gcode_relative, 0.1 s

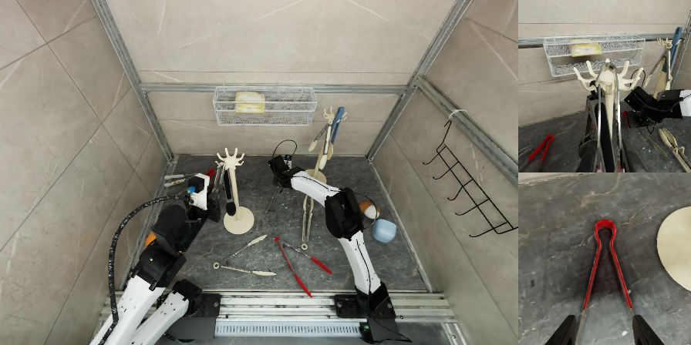R 524 -57 68, 61 -13 -78, -20 -98 1, 50. L 251 196 377, 93 -37 -5, -37 -93 1, 21. Camera -114 72 885, 64 0 -77, 1 -100 1

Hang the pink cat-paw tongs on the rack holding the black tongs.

T1 G91 G1 X0.0 Y0.0 Z0.0 A0.0 B0.0 C0.0 S49.6
T2 G91 G1 X0.8 Y0.5 Z-1.3 A0.0 B0.0 C0.0 S0.0
